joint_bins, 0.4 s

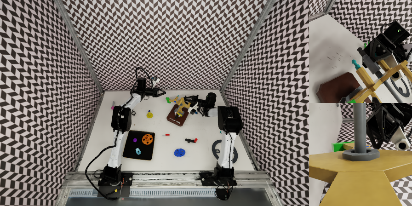R joints -3 130 75 56 -76 -90, 502 -161 144, 29 96 -1, 2 0 100, 22. L joints -15 141 121 -4 68 -15, 539 -2 188, 7 -99 -15, -77 -15 62, 24. Camera -120 56 881, 63 1 -78, 0 -100 -2

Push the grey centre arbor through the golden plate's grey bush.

131 122 118 129 130 122 0 128 128 128 128 128 128 70
